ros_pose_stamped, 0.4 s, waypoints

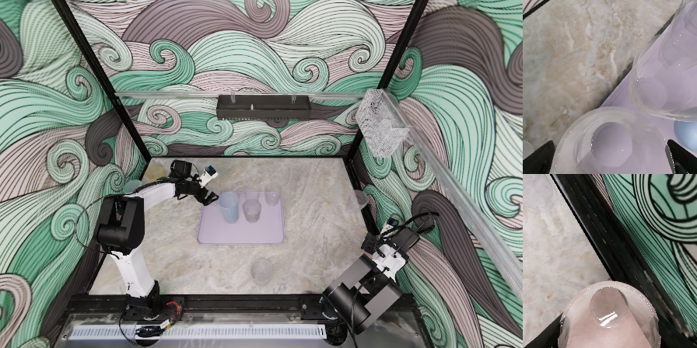R 197 -515 68, 49 -29 -82, -51 -86 0, 72. L 451 161 85, 43 -51 -75, -76 -64 0, 96. Camera -130 -64 879, 65 0 -76, 0 -100 0
right_pose: {position: {x: 0.1972, y: -0.5146, z: 0.0684}, orientation: {x: 0.921, y: -0.252, z: 0.286, w: 0.080}}
right_gripper: {position: 0.0724}
left_pose: {position: {x: 0.4508, y: 0.1610, z: 0.0849}, orientation: {x: 0.847, y: -0.394, z: 0.324, w: 0.150}}
left_gripper: {position: 0.0962}

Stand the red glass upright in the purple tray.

right_pose: {position: {x: 0.2023, y: -0.4998, z: 0.1064}, orientation: {x: 0.928, y: -0.226, z: 0.288, w: 0.072}}
right_gripper: {position: 0.0659}
left_pose: {position: {x: 0.4426, y: 0.1672, z: 0.1163}, orientation: {x: 0.851, y: -0.389, z: 0.320, w: 0.150}}
left_gripper: {position: 0.0968}
